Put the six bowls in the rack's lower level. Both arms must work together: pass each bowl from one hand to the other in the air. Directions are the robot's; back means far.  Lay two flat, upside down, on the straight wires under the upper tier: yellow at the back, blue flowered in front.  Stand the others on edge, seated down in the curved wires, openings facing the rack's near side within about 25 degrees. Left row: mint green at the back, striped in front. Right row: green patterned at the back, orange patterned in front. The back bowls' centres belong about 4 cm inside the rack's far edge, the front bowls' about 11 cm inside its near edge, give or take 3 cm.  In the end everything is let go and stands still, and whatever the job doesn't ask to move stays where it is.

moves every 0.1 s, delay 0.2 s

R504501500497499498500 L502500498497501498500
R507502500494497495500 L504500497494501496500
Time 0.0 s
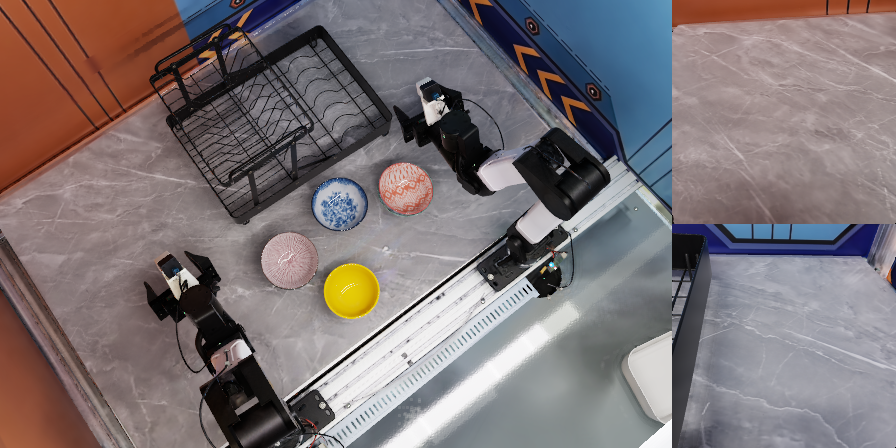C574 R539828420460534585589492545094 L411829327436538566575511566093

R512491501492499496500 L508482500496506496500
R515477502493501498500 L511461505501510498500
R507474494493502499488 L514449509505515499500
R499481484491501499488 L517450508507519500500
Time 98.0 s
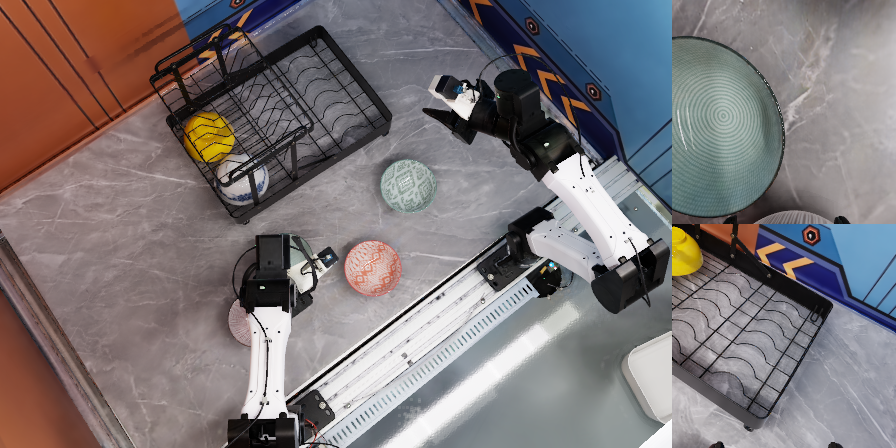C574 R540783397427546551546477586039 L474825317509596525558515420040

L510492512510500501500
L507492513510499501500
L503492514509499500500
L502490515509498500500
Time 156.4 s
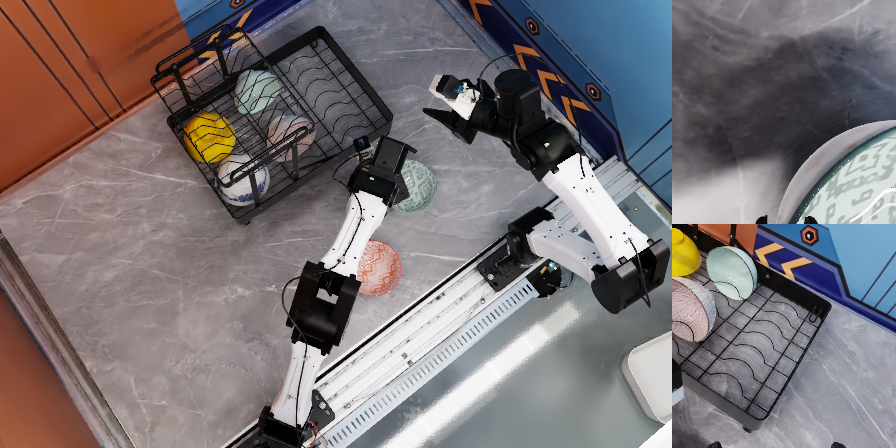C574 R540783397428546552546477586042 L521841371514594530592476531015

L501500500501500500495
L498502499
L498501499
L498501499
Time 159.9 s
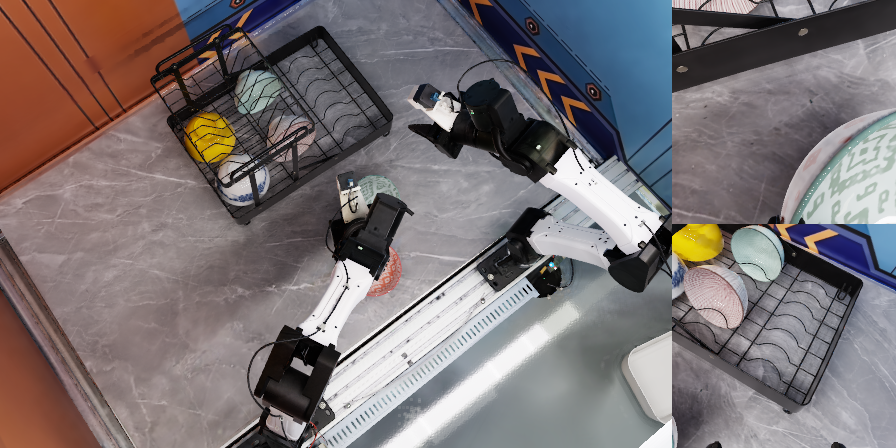C574 R531782385436562546548486587042 L500822355477570567596503529005

R498511475489514488500 L496434519535497501496
R496508473491512489500 L496435515534497501496
R495508472491512489500 L496433514535497501496
R496509471492512488500 L495430513536497501496
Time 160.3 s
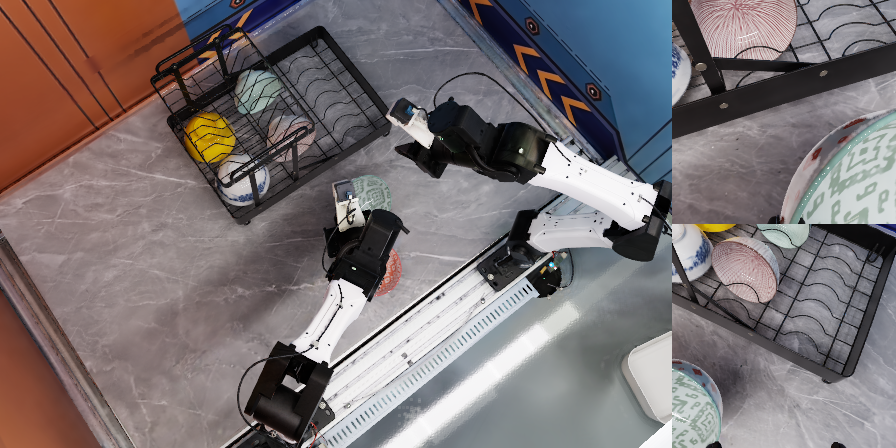C574 R525783374445573541552491585042 L496818354472558577595508529005

R496509471493512489500 L495431512535497500496
R496509473494510489500 L495430509535496500496
R497509477496510490500 L496429509535496499496
R497507481498508491500 L497431507533497498496
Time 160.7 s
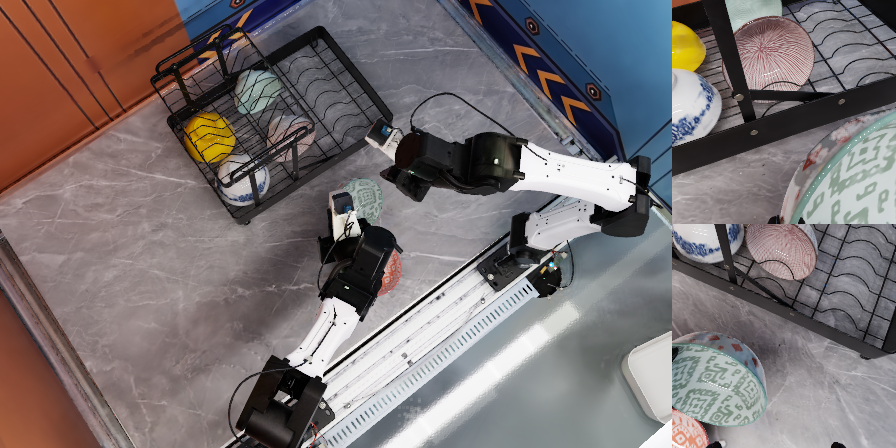C574 R520784364452580537554494584042 L492814352468545583595512530005

R498507485499507492500 L497433507531497497496
R504507494500506493500 L500438509528497494496
R504506497501505494500 L500441507527497494496
R504505498502503495500 L499444504526497494496
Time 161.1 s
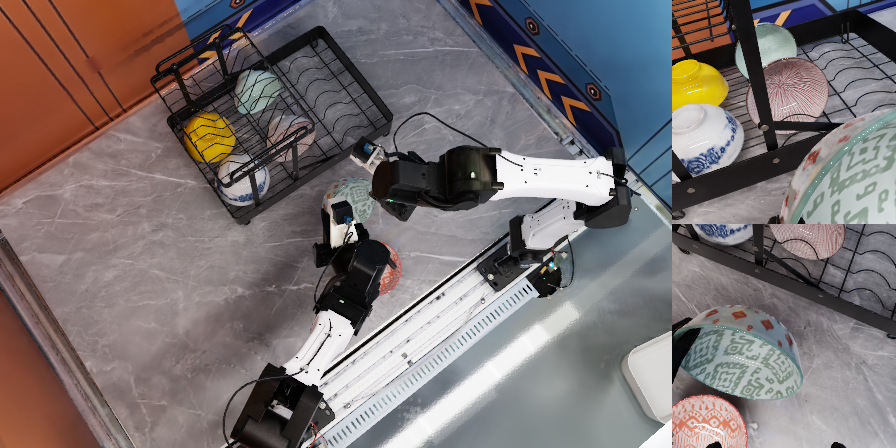C574 R516784355458584535557495582042 L490808351465531588593516532005

R501504496502502495500 L497447501525498495496
R500505497502501495500 L498447501525498494496
R501505498503501495500 L498446501525498493496
R503505500503501495500 L500447503524498492496
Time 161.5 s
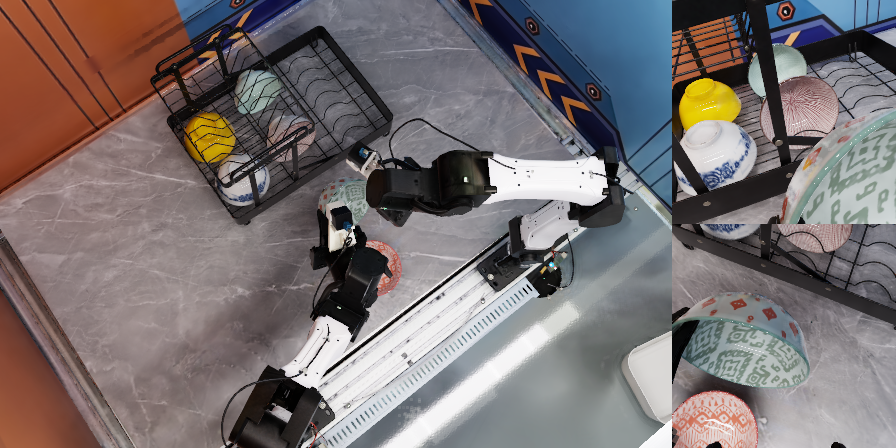C574 R514785353460585534558495581042 L488806349463524590592518534005

R505504502503501495500 L500450503522499492496
R506504504503502496500 L500453502521499492496
R506504504503502496500 L500456501520499492496
R507504504503501496500 L501457502520499491496
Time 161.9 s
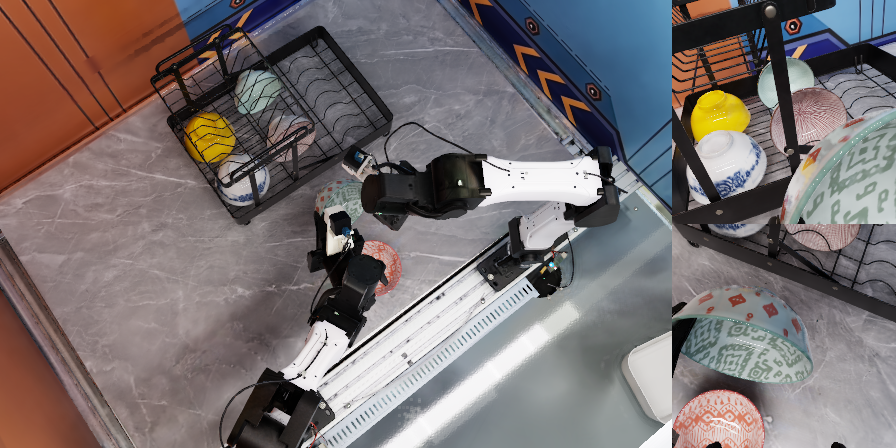C574 R513785352460585534558495581042 L487804348462519590592519535005

R507504504503501496500 L503456505520499491496
R505504504503501496500 L504455506519499490496
R504504503502501497500 L504455506519500490496
R502503502 L505457506519500490496
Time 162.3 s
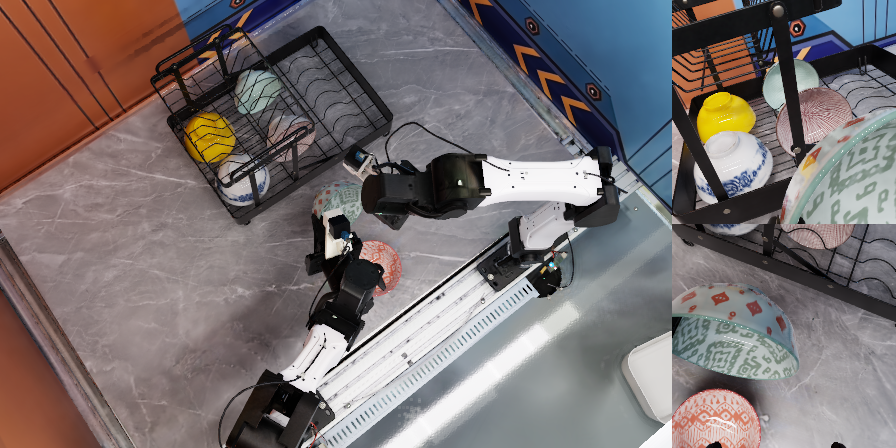C574 R514785352462586535559493581042 L486805347461518590591521536005

R501502500 L505458506518500490496
L505462506516500491496
L504468506514500492496
L503474505511500493496
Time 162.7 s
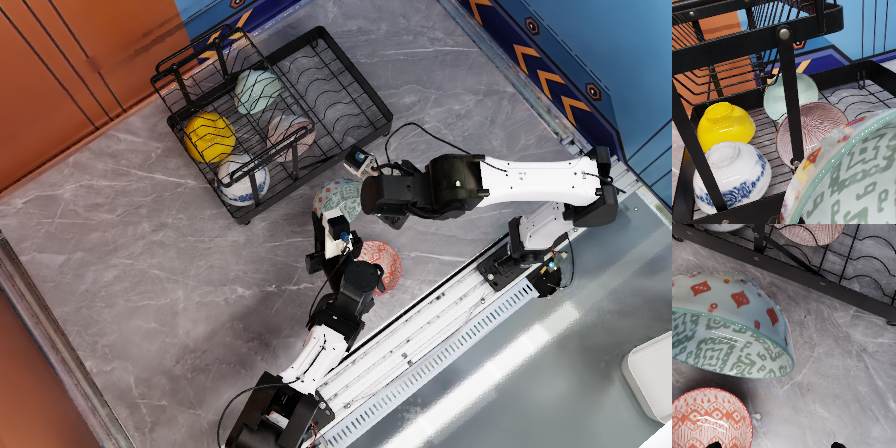C574 R515785353464586536559491580042 L486801347461514591591516537005

L502483503508500495496
L501491501505501497496
L501495500503501498496
hold
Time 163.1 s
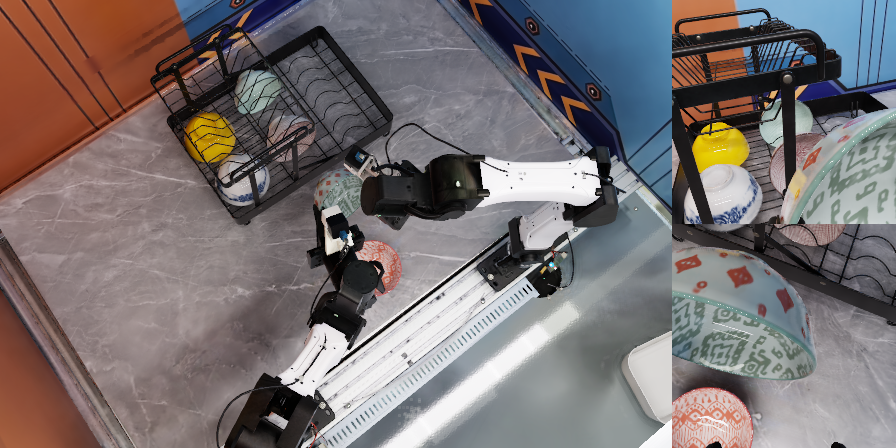C574 R515785353464586536559491580042 L487794349461507592592509538005

hold
L500503500
L501504500
L501504500
